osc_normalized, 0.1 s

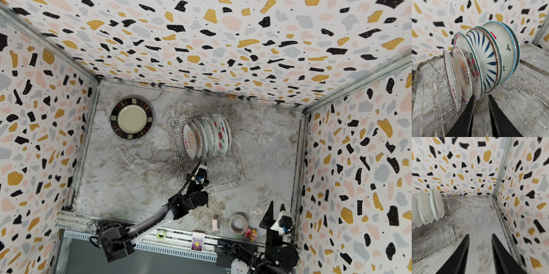R 282 -378 296, 92 -10 -38, -10 -99 4, 36. L 392 -70 144, 93 -14 -35, -18 -98 -8, 23. Camera 399 -89 1119, 12 2 -99, 16 -99 0

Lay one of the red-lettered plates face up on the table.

[0.000, 0.000, 0.000, 0.000, 0.000, 0.000, 0.23, -0.003, -0.001, -0.003, 0.000, 0.000, 0.000, 0.54]
